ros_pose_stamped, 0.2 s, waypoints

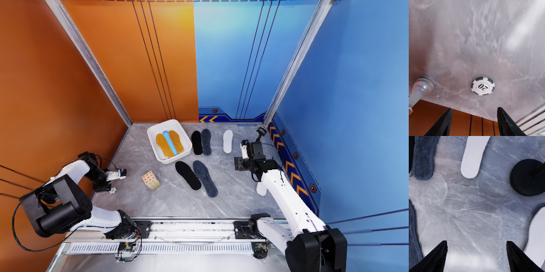R 294 -269 152, 56 5 -83, 10 -100 0, 68. L 200 479 61, -1 12 -99, -89 -45 -5, 55. Camera -61 -64 788, 65 0 -76, 0 -100 -1
right_pose: {position: {x: 0.2943, y: -0.2687, z: 0.1521}, orientation: {x: -0.955, y: -0.047, z: -0.293, w: 0.012}}
right_gripper: {position: 0.0677}
left_pose: {position: {x: 0.2003, y: 0.4793, z: 0.0611}, orientation: {x: -0.850, y: 0.523, z: 0.037, w: 0.050}}
left_gripper: {position: 0.0553}

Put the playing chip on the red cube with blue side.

right_pose: {position: {x: 0.2949, y: -0.2693, z: 0.1517}, orientation: {x: -0.956, y: -0.046, z: -0.290, w: 0.014}}
right_gripper: {position: 0.0681}
left_pose: {position: {x: 0.1883, y: 0.4752, z: 0.0531}, orientation: {x: -0.835, y: 0.549, z: 0.031, w: 0.030}}
left_gripper: {position: 0.0556}
